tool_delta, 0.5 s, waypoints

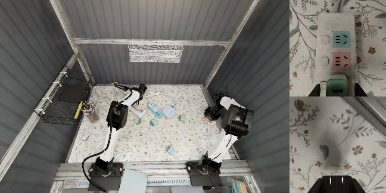R 519 841 458, -3 100 -3, 61 -1 -79, 39. L -117 815 612, -47 79 39, 66 1 76, 47. Camera 887, 1 78 63, 100 -1 0

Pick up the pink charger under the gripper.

R440448469504481508461 L503499498500500500501
